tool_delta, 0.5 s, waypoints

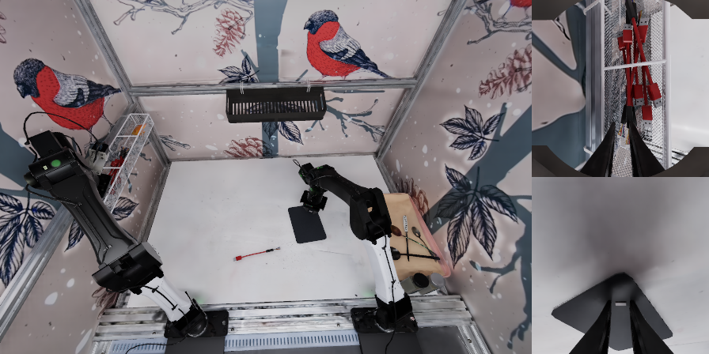R 190 875 524, -1 100 -3, 91 -1 -41, 25. L -510 526 397, -42 81 41, 89 45 1, 19. Camera 891, -1 77 64, 100 1 0

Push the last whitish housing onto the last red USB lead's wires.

R499499500501500500481 L502500482507500503501
